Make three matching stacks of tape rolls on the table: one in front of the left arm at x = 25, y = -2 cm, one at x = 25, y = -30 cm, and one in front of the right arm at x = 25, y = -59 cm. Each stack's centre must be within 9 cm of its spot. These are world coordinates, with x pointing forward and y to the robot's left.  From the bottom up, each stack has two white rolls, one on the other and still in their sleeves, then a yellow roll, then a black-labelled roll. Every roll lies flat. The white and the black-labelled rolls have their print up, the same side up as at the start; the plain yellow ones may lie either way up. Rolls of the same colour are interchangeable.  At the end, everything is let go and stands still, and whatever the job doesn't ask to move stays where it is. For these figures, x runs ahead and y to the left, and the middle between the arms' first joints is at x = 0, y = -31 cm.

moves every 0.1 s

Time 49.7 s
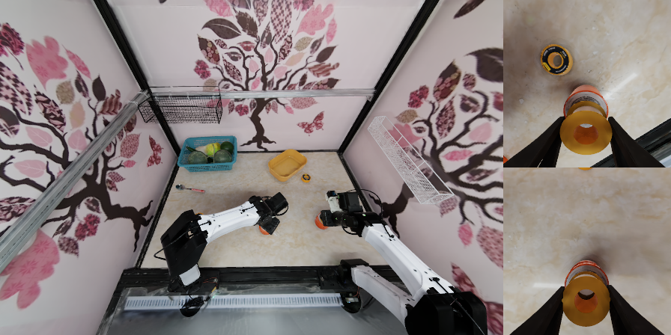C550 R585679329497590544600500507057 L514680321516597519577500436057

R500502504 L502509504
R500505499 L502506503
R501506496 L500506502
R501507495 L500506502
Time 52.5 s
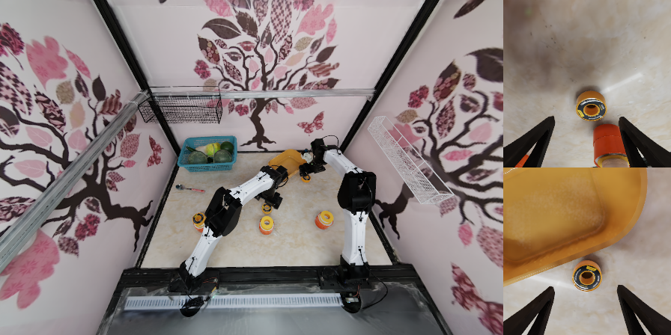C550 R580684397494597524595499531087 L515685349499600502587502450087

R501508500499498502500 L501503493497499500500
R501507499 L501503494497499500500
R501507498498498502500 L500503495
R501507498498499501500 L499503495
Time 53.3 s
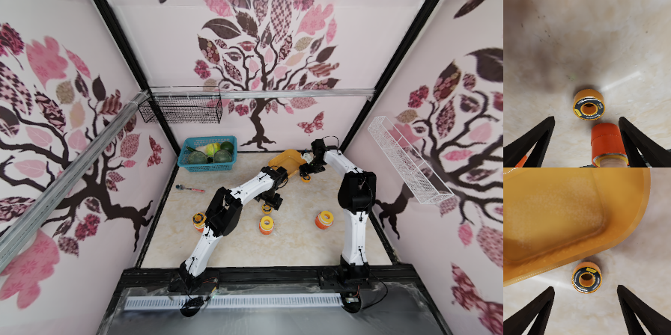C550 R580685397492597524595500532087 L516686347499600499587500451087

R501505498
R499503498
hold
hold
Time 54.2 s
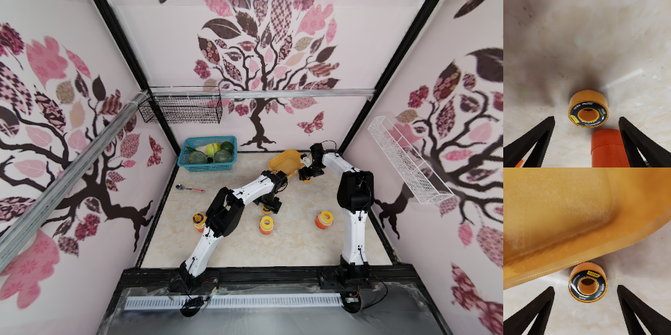C550 R580693395492598520595501532087 L515692344497600497587501451087

R500512507 L505513505503500497500
R500502508503500501500 L505506506503499497500
R500497508504500501500 L504502505502499498500
R500497507503500500500 L503501504
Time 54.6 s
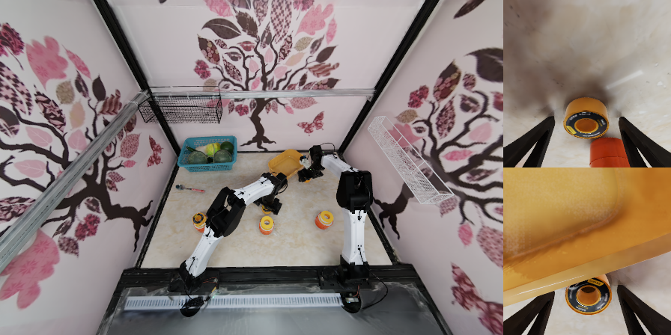C550 R580695396492598520595501532087 L515694345498600498587501451087

R501497506 L502501503
R501497505 L502500503
R501497504 L502500503
R501497504 L501500502
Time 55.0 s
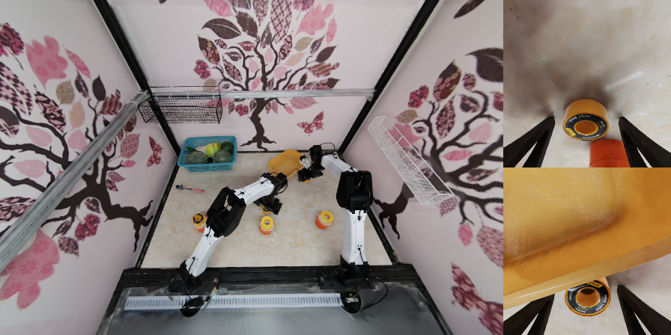C550 R580695396492597521595501532087 L516695345498600499587501451087

R501497503 L501499502
R501498502
R501498502
R501498502
R501498502
R501498501
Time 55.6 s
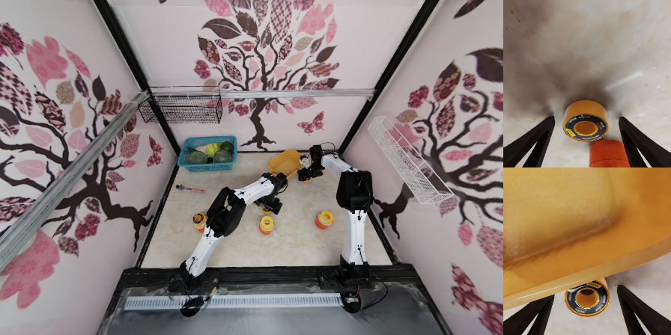C550 R580695397492597522595501532087 L516695346499600499587500451087

hold
hold
hold
R500500499500500500460 L500500500500501500460
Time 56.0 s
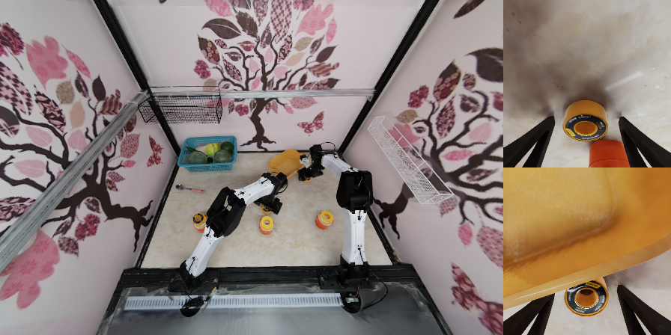C550 R580694397492597522595500532079 L516695346499600499587500451079

R500500499500500500460 L499500500500501500460
R500500499500500500477 L499500499500500500477
R500500499500500500492 L499500499500500500493
R500501499499500500492 L499500499500501500493
R500500499500500500492 L499500499500500500493
R500491499 L499492499
R500482499 L499483499
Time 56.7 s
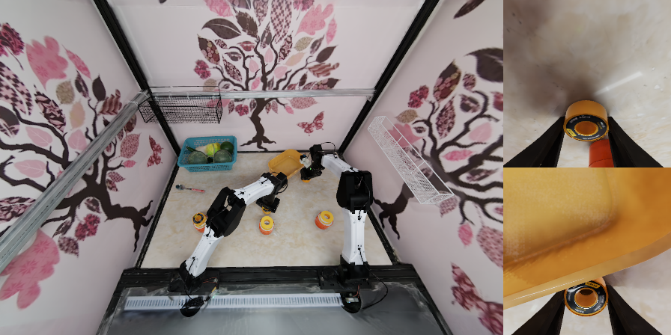C550 R580694397492597522595500532055 L516694346499600499587501451055

R500459496 L499462498500502500490
R500437494500502500490 L500441498501504499490
R501424476501504500490 L499425487501507499490
R503420456501506500490 L494418473500509500490
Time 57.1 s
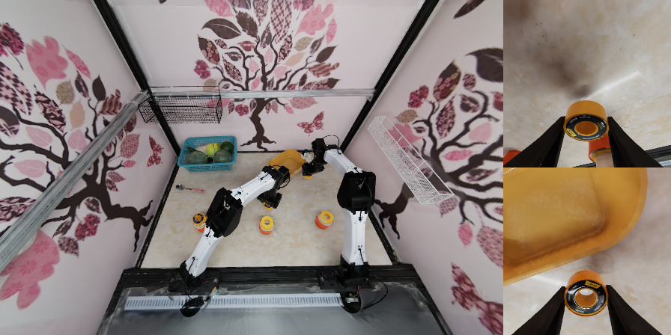C550 R580681396493597523595500532055 L517681346500600500586500449055

R504432431500509501490 L489428450499511501490
R505447420499510501490 L487440433499512501490
R506470415499512501490 L486468433499510501490
R506484417499512500490 L487491444499508501490
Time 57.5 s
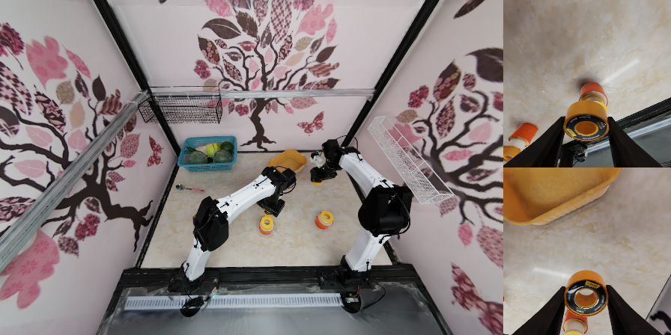C550 R582666369494598521597501525055 L515666327498600499578500438055

R506492419501512500490 L492507470500504500490
R506491424503512500490 L499513491
R506491427505512500490 L503505503503499496490
R506491428505512500490 L504498504504499496490
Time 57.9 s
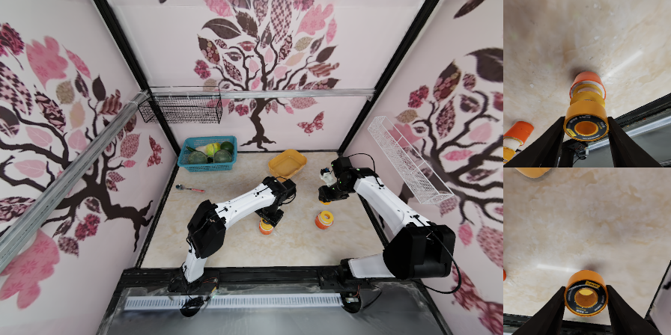C550 R584665342496598522599500515055 L513671321496600497576501435055

R505499437503510500490 L503493503503499496490
R504507446501508501490 L501493502502499497490
R502515467499506501490 L499492501502499498490
R500520482499504500490 L499492500502499498490
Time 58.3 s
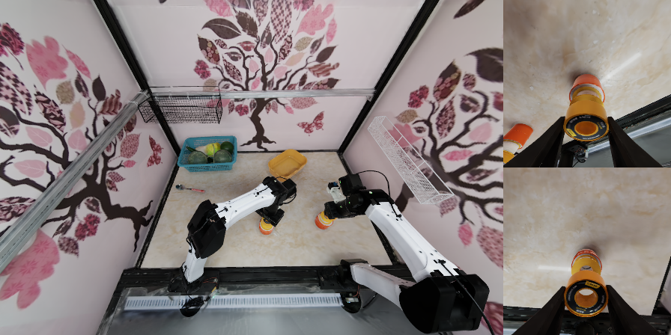C550 R586667326497597523600500509055 L514671322497600498576501435055

R500513495500503500490 L499493500
R499505501502503500490 L499493500
R499498504503502500490 L500496501
R499497503502502500490
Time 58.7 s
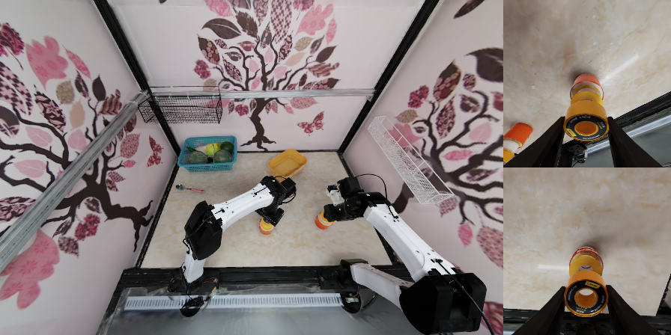C550 R586670325498597522600500508055 L514669321499600499577500436055

R499498501
R499498501
R498498501
R499498501
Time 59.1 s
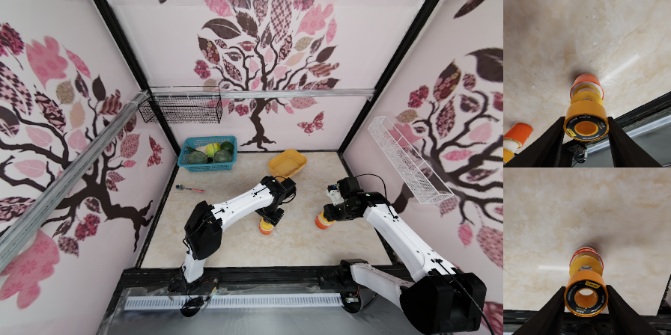C550 R586670326498597523600500507055 L514669321499600499577500436055

hold
hold
hold
hold
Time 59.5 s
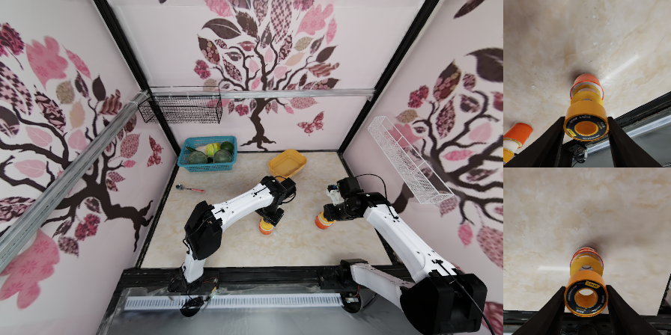C550 R586670326498597523600500506055 L514669321499600499577500436055

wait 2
R499507505 L500509500
R499516509 L499518499
R499520509 L499522499
R499523505 L500519499
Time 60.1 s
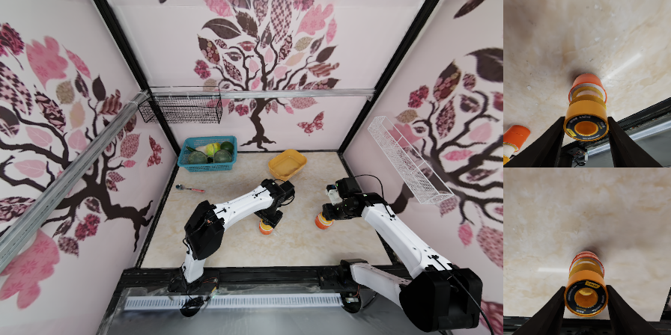C550 R586672328498597524600500506055 L513674321498600498577500436055

R500515502 L503510502
R500509502 L503505502
R500506500 L502503501
R500506499 L500503499
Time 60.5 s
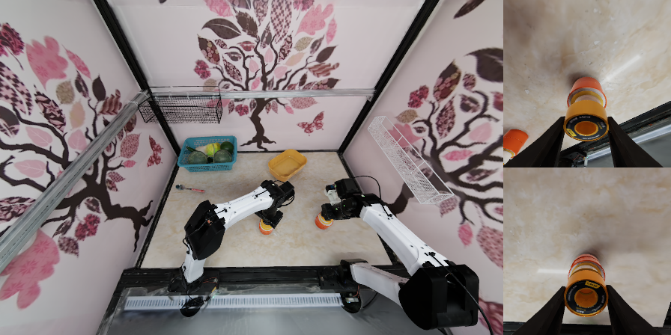C550 R586674329498597526600500506055 L514675322500600500577500436055

R500507497 L499503499
R500507497 L499503499
R500506497498500500534 L499502499499500501534
R500504498499500500534 L499502499500500500534
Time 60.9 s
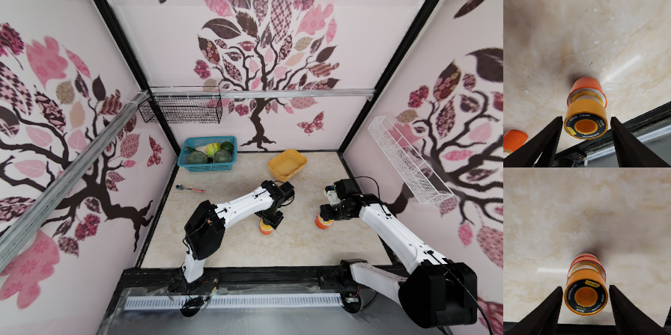C550 R586675328498597524600500506076 L514675321500600499577500436076

R500502499500500500523 L499502499500500501523
hold
hold
hold
R500492500 L501491500
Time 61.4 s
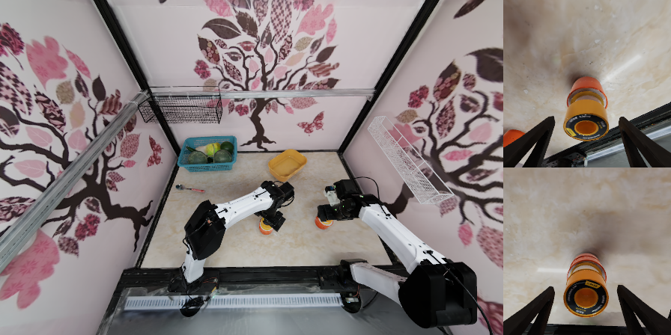C550 R586676328498597524600500506087 L514676321499600499577500436087

R500484500 L501483500
R503465496500503500500 L496465500502498498500
R506447494500506500500 L490451501505496496500
R520450476500512500500 L466454499510492492500
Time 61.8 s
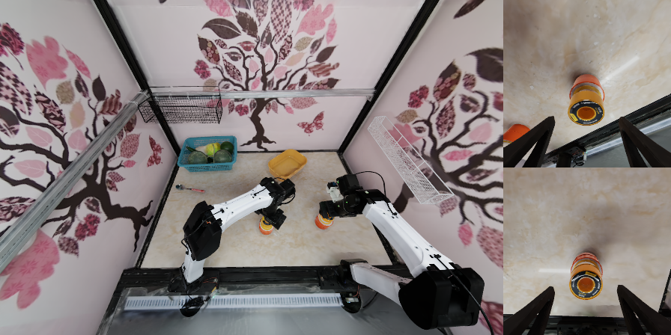C550 R586666329499596527600500504087 L513668321501600501578499438087

R534462456499517500500 L446456501516489489500
R539484445496517500500 L438472503517488489500
R533496446494513501500 L448485508517490491500
R519508461493506501500 L472499512513494493500
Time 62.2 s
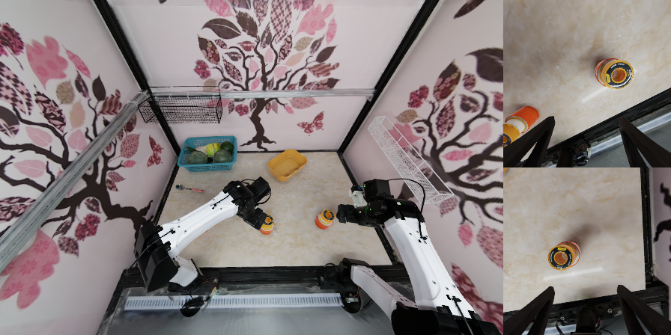C550 R599658317506596528598499482087 L493660319510599513585499447087

R510512473494501501500 L486507512510497496500
R500509485496497502500 L497504512507499497500
R498504492498497502500 L501499510506500497500
R497500496499497502500 L502494509506501497500
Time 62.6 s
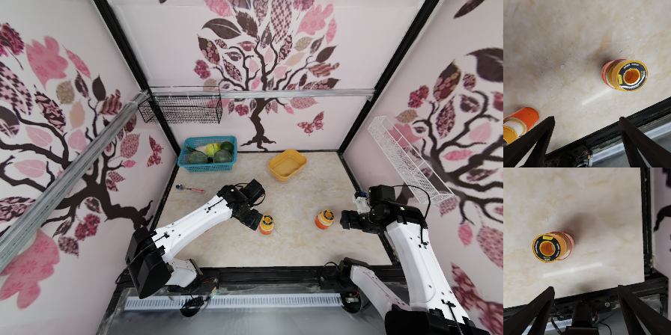C550 R601661312506597524598499481087 L491663320511598516586499450087

R497500497 L501494507505501498500
R497499497 L500494506505501499500
R498500496 L499495506504501499500
R498499497 L499496505504501499500
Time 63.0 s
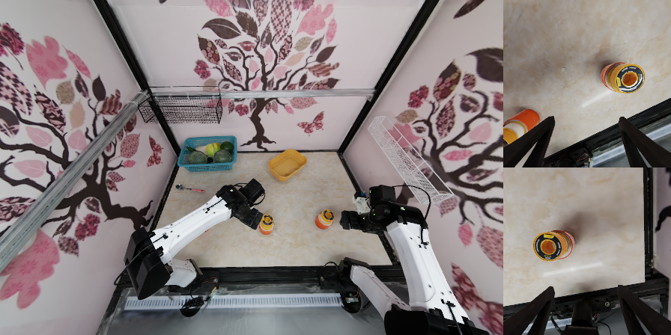C550 R600661312505597524598500483087 L491662321512597519586499449087

R498499498 L499497503
R499499499
hold
hold
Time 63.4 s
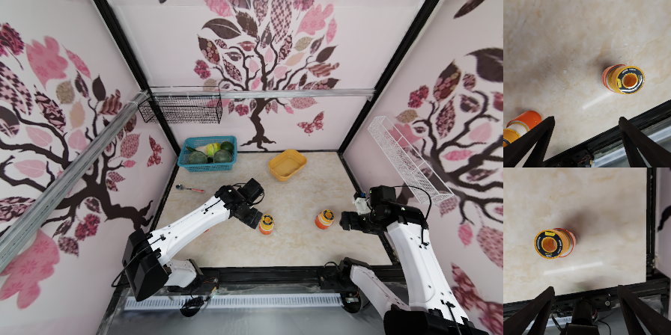C550 R600661311503597523599500484087 L491661322513597521586500449087

hold
hold
hold
hold
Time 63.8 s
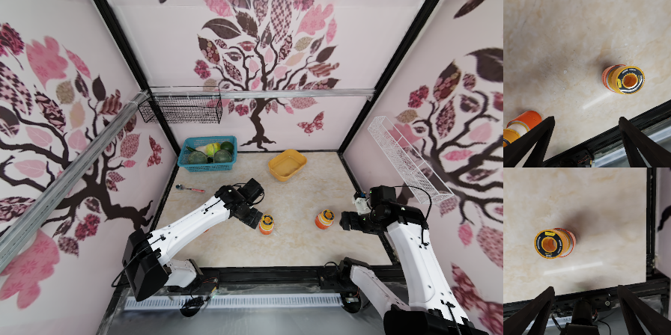C550 R600661311503597523599500484087 L491661322513597521586500449087

hold
hold
hold
hold
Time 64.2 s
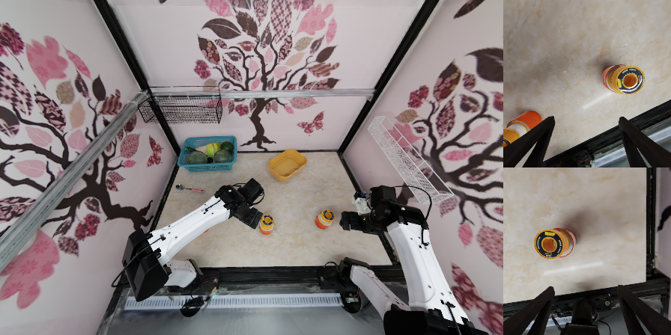C550 R600661311503597523599500484087 L491661322513597521586500449087

hold
hold
hold
hold
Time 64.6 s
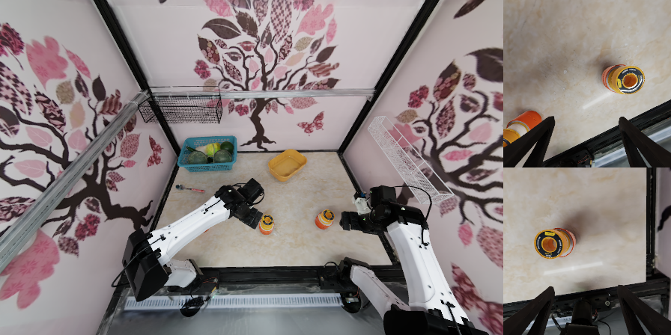C550 R600661311503597523599500484087 L491661322513597521586500449087

done
